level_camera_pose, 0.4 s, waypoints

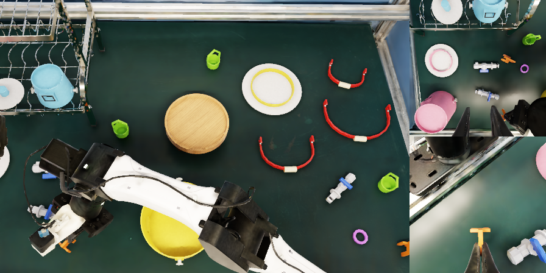R -231 805 155, -42 79 -45, -78 -6 63, 4. L -336 628 283, -1 94 33, 100 0 3, 24. Camera 866, 4 90 43, 100 -5 0
R442701289458579455422494563004 L416657321499594533600500503024

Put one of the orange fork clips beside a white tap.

R444708288461579452422499563000
